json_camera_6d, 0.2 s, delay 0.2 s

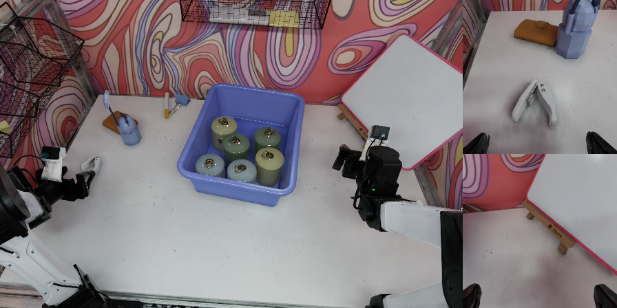R 348 -4 789, 24 -50 83, 97 19 -16, 94. L -437 52 840, 19 -42 89, 98 13 -15, 79. Camera 736, 0 -64 -77
{"right": {"position": [0.348, -0.004, 0.789], "rotation": [0.079, -0.845, -0.529, 0.968, 0.191, -0.161], "gripper": 0.094}, "left": {"position": [-0.437, 0.052, 0.840], "rotation": [0.057, -0.896, -0.440, 0.980, 0.134, -0.145], "gripper": 0.079}}

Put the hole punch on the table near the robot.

{"right": {"position": [0.337, -0.039, 0.747], "rotation": [0.048, -0.868, -0.494, 0.979, 0.140, -0.150], "gripper": 0.094}, "left": {"position": [-0.433, 0.033, 0.867], "rotation": [0.054, -0.893, -0.446, 0.986, 0.117, -0.115], "gripper": 0.078}}
